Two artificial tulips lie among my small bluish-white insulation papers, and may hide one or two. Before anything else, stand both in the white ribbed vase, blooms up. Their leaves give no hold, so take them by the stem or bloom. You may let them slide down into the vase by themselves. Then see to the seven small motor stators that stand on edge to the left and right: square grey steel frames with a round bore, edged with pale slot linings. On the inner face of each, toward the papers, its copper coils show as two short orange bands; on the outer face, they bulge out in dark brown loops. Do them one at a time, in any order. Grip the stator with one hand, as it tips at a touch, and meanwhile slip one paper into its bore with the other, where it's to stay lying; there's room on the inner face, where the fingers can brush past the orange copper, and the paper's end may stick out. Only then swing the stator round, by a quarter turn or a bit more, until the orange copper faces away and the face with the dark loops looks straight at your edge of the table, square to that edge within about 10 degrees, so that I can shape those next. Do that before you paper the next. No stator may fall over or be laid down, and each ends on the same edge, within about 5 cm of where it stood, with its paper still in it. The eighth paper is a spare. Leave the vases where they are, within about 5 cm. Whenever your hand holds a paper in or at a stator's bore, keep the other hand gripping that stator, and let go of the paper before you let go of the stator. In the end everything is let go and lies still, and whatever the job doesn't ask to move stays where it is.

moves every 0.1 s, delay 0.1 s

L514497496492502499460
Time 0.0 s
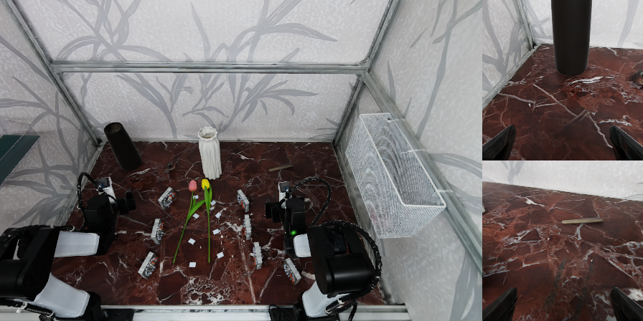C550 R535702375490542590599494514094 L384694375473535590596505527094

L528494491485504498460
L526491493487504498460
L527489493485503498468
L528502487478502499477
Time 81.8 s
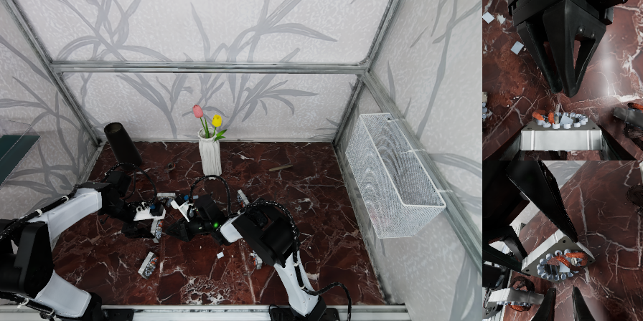C550 R434704340406533499522565573019 L426699343555584500499500400067

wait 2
R500502500
hold
R514500506504502495505
R527498511507503492505
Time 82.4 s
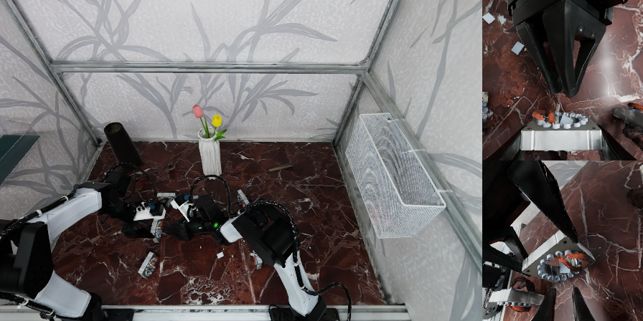C550 R434704340406533499522564574020 L426698343555584500499501400067

R531499517511505487500 L500500500500492500490
R526500522515507484500 L500500500500484500490
R520507522517507481500 L500501500500477500490
R520514522516508479500 L500504499499474500490
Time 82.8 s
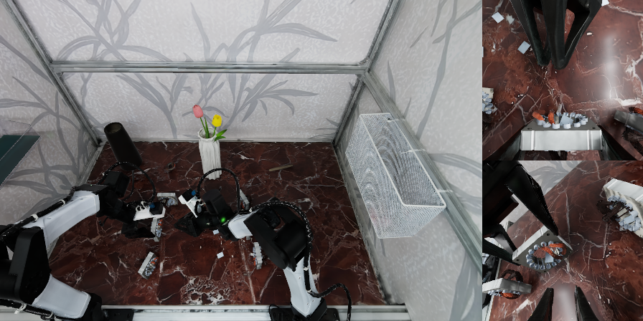C550 R443703347410543510533551580023 L426697343555583508511502401067

R520515523516508478500 L500506502499472501490
R519509526517508479500 L500506505499471501490
R518504528519508480500 L500505508500471501490
R518501529519508480500 L498504510501470501490
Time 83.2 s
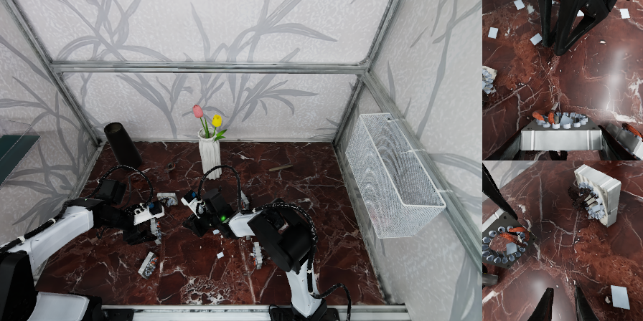C550 R449708352421558522546531583023 L426697341552583519536499407067

R518502528519509480500 L497504511501469502490
R517501527518509481500 L497504512502471502490
R514499522515507485500 L497503513503476502490
R508495516510505490500 L496502515504476502490
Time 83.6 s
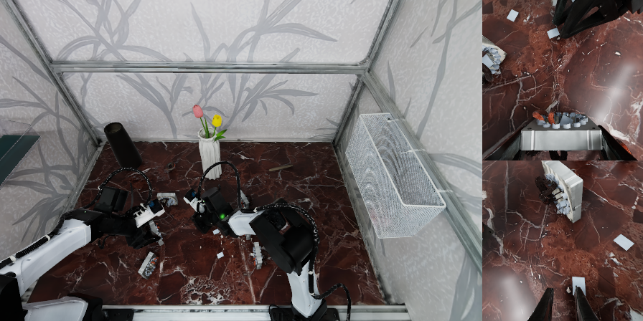C550 R456712359435566537556509583023 L426698340545584529559497419067

R502492510506503495500 L496501515504473503490
R499490507504502498500 L496500515505471503490
R497490505 L495500515505469503490
R497490504 L494499516506467502490
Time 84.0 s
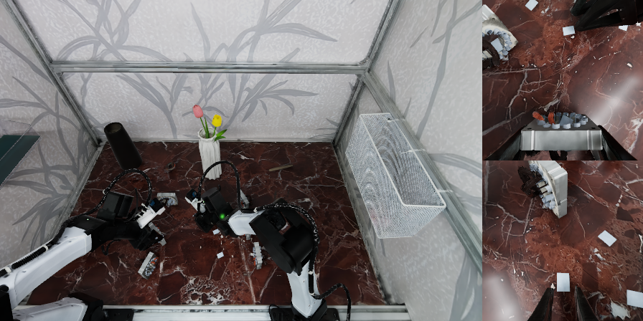C550 R457712360438568541557503582023 L427698339538586535573496432067

R496490503 L493499517506466503490
R496490502 L493497518507466503490
R497492501 L492496519508465503490
R499497500 L491495519508464502490
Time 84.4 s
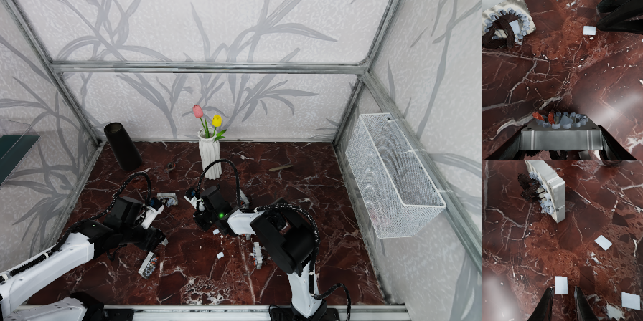C550 R456709361438566542558501582023 L428699338524588542590497456067

L491495519509464502490
R500503499 L491494520509464503490
R500502500 L491495520508464504490
L491493520508472504490
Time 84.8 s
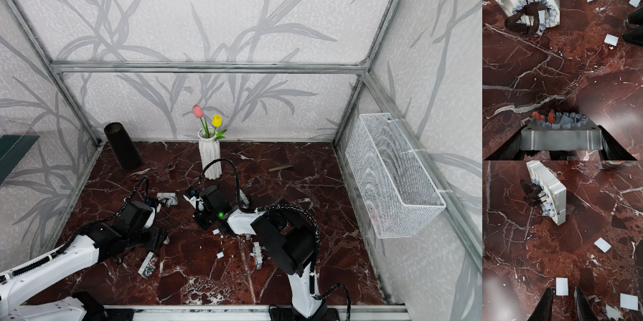C550 R456709361439567542558501582023 L428700338510588546598498483067

L491490521509480504490
L491489520510487504490
L492490518509491505490
L494491517509494505490
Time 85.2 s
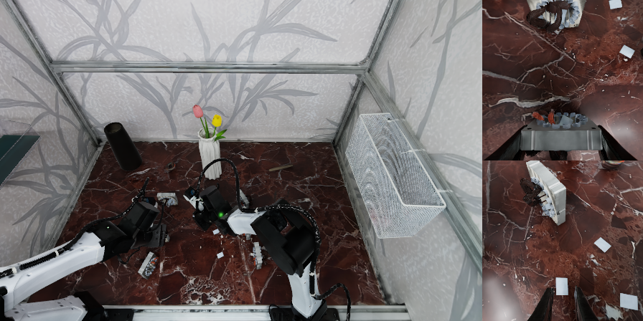C550 R456709361439567542558501582023 L427700339504588547600497496067

L495491517509495505490
R500502500 L495496516508496505490
R500502500 L496500514507497504490
R500502500 L496503511506497503490
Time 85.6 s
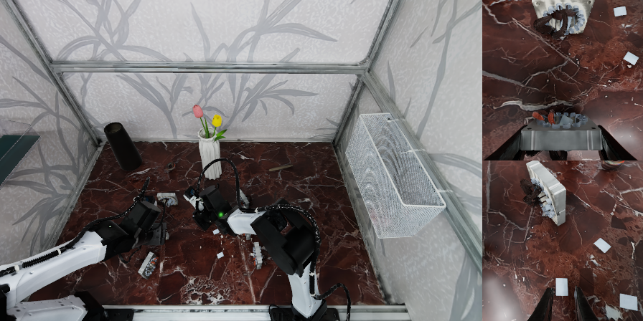C550 R456709361439567542558501582023 L427700341501587550600500498067

R500502500 L496505508505498502490
L496507505504498502490
R500502500 L494510503503499503490
R500502500 L493512501502499504490
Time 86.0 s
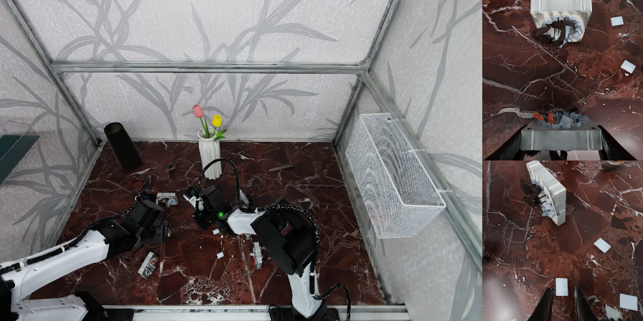C550 R456709361439567542558501582023 L428700343502585553600499499067

L492513499502499504490
L492511499502499504490
L492509499502499504490
L492507500502499504490
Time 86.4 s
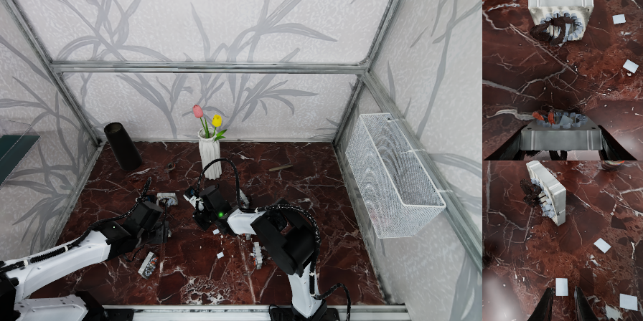C550 R456709361439567542558501582023 L428701343502585553600498499067

L492507500502499504490
L492507499501499504490
L492508499501499504490
L493507498501499504490
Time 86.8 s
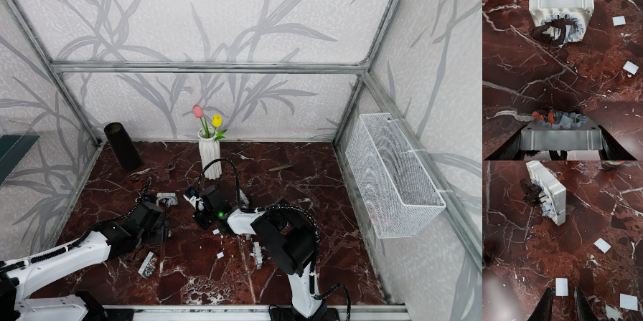C550 R456709361439567542558501582023 L427702343501584554600499499067

L495504499
L495503499
L496503499
L496503499
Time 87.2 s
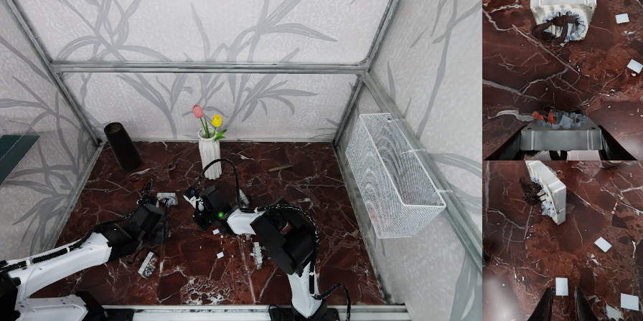C550 R456710361439567542558501582023 L427702343500584555600501499067

L496503499
L496503499
L496503499
L496503499
L496503499
L496503499
L496503499
L496503499
L498502500500500501521
L500500500500500500521
L500487500500500500519
L500477495
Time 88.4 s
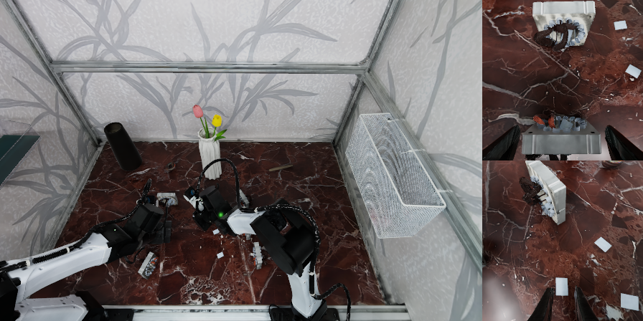C550 R456710361439567542558501582023 L427701345500582558600500500086

L500467492496504500500
L500461491496507500500
L499476483495515502500
L498493476493522503500
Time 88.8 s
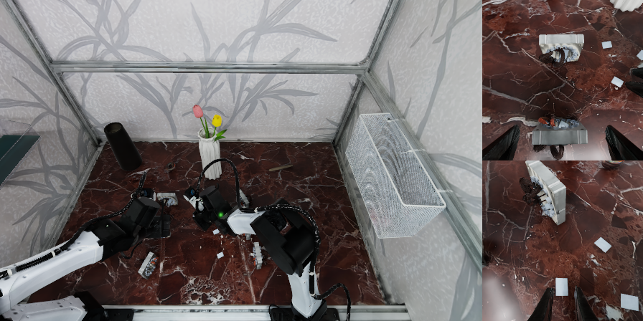C550 R456709361439567542558501582023 L427689346502579562600499497086

L499505472491528503500
L501511470491532503500
L504513469491534503500
L507511469491535502500
